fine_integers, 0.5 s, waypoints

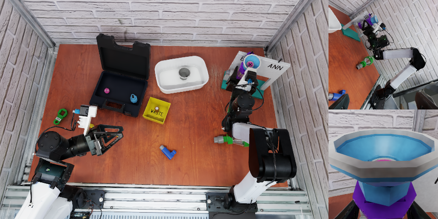R 501 -354 191, 96 -28 6, -28 -96 1, 58. L 216 114 277, 35 -94 -4, -44 -20 88, 86. Camera 67 -30 911, 34 0 -94, 2 -100 1
50055,-35412,19061,19997,-2791,21260,5816,21635,11441,27652,16465,-1222,6602,8603

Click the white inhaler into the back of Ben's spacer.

50055,-35412,19065,19996,-2794,21264,4903,21648,11462,27640,16466,-1224,6602,8632
